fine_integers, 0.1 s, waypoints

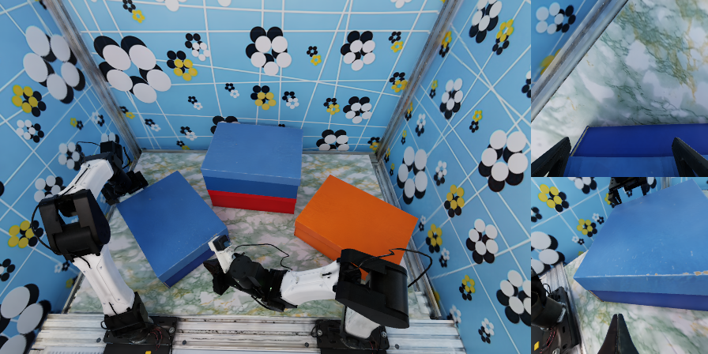R 148 112 144, 40 86 -32, 78 -51 -37, 0. L 424 454 107, 24 18 -96, 66 -75 2, 93. Camera -120 -68 873, 64 2 -77, 2 -100 -1
14844,11186,14408,-19218,-7267,-10551,0,42352,45363,10748,-28302,-10735,-4396,9302

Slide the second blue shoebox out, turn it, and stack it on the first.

14841,11220,14422,-19262,-7273,-10532,87,37249,44130,9221,-28130,-11811,-2255,9311
